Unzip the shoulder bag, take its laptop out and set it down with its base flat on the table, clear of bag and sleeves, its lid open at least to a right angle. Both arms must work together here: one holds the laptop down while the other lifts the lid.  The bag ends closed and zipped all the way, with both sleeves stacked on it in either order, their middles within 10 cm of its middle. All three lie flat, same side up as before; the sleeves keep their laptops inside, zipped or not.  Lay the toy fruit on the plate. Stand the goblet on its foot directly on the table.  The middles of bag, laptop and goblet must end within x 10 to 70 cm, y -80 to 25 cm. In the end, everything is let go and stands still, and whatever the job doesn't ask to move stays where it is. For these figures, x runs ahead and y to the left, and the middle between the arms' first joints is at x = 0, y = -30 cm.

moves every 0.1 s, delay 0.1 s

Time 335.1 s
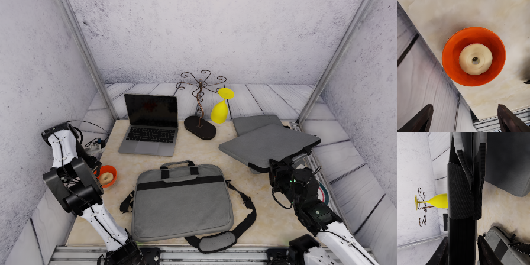C548 R572668354483535592511594467031 L383690357498600500591501459075

R499485505507501503490
R499485505507501503490
R496465497509498504490
R492445490511495505490
R489427484514493507490
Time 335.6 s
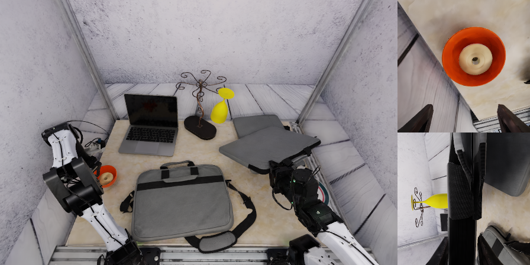C548 R573668352483537591512593465031 L383690357498600500591501459075

R485414482517491508490
R486425489518492508490
R485423489519491508490
R486423487518491508490
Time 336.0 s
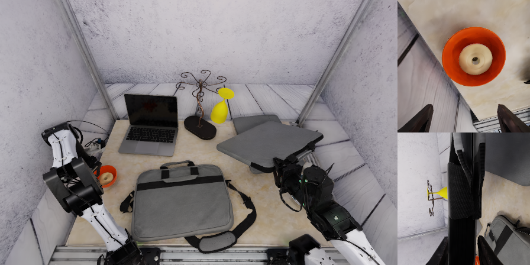C548 R570653347476532592510595470032 L383690357498600500591501459075

R485419483517491507490
R483413480518490508490
R486428487517492508490
R488427489518493509490
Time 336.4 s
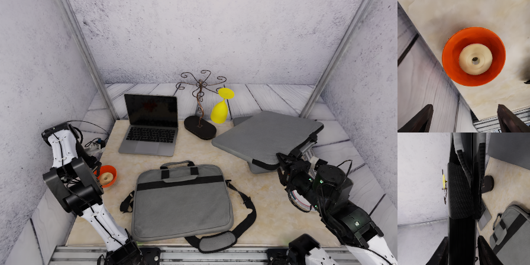C548 R566635340465524591509597478032 L383690357499600500591501459075

R489427489517494509490
R488420485516493508490
R485412481518491510490
R488426486517493510490
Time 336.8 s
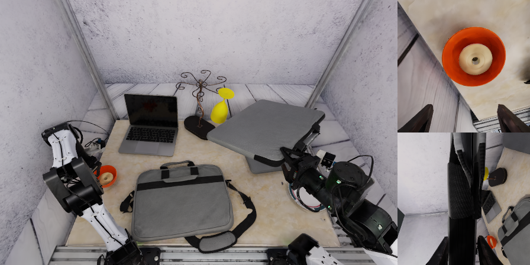C548 R563620335459519589509598483032 L383690357498600500591501459075

R488433488518494511490
R488441490517495510490
R481457492513492508490
R475468491511487507490
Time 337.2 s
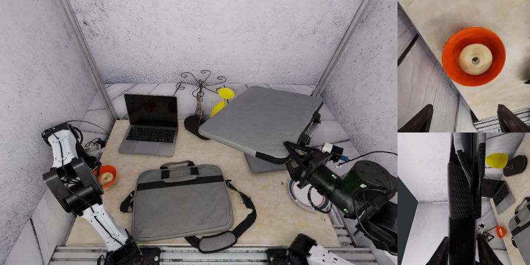C548 R560610330451511587505599491032 L383690357499600500591501459075

R471486492509483506490
R466499493508481506490
R464507494507481505490
R459513495507479505490
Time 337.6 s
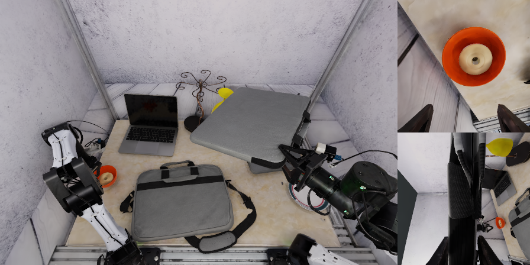C548 R554614328441512580507599490032 L383690357499600500591501459075

R458512495507478506490
R457508493508477507490
R457503492510477510490
R455501490511475512490
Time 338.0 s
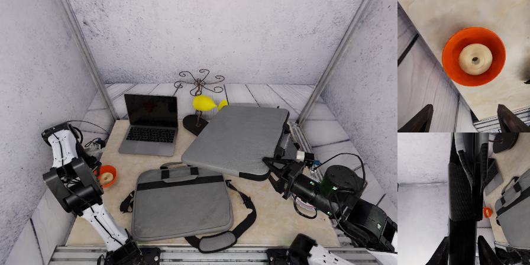C548 R548628328434522572514598483032 L383690357499600500591501459075

R453500489512473513490
R452500487512472514490
R453497487514473516490
R457491490516475518490
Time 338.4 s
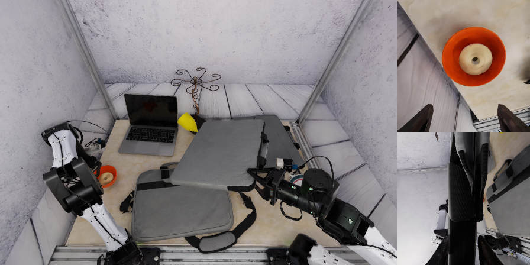C548 R539642326423526558517596480032 L383690357499600500591501459075

R460486492518477520490
R461482493519478521490
R462479492520478522490
R462479490520478522490
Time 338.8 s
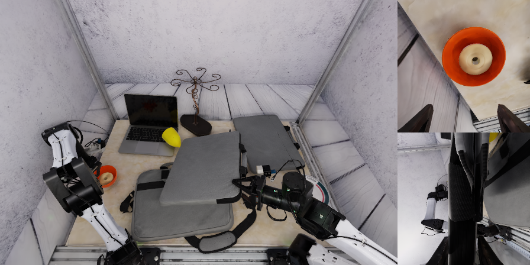C548 R529656325414528543519595477032 L383690357499600500591501459075

R463480489520477522490
R467477488520478522490
R471481486519478521490
R475485483519478521490
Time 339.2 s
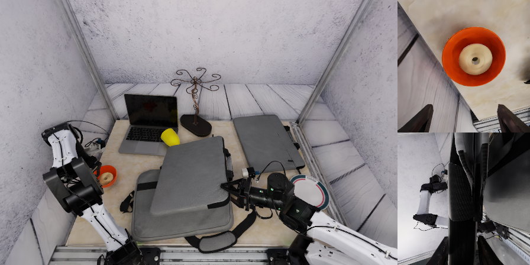C548 R520667326408523531518596480032 L383690357499600500591501459075

R479484482518480520490
R486490482517484517490
R492497483516487515490
R496499484515490513490
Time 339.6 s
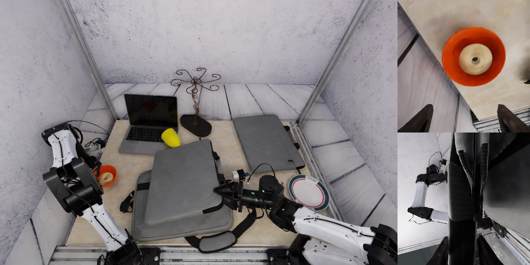C548 R516673326405519523515597483032 L383690357499600500591501459075

R498508485513490510490
R500515484511491508490
R501518484509491507490
R502525482507491504490
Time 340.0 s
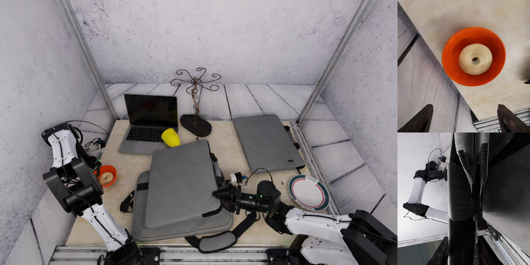C548 R515680326404515522513599491032 L383690357499600500591501459075

R504529483504492501490
R505529482502492500490
R506532481500492495490
R507534480498493491490
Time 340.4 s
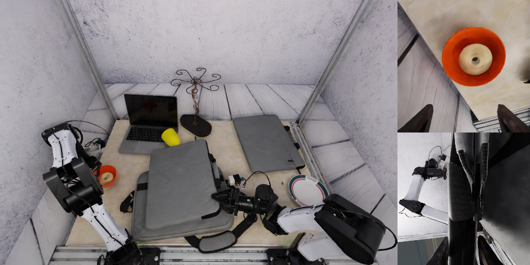C548 R514685326403511522511599497032 L383690357499600500591501459075

R508538479496493488490
R508538479494494488490
R508541480492494487490
R509544480490495486490
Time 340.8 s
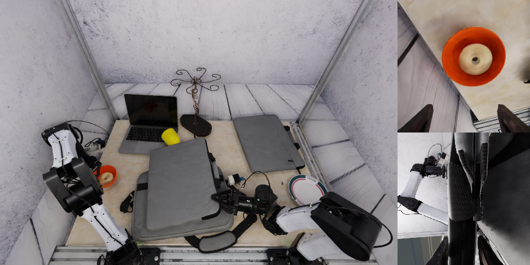C548 R514686326403512521512599502032 L383690357499600500591501459075

R509546481489495485490
R510549481488495484490
R510551481487496483490
R510554481486496482490
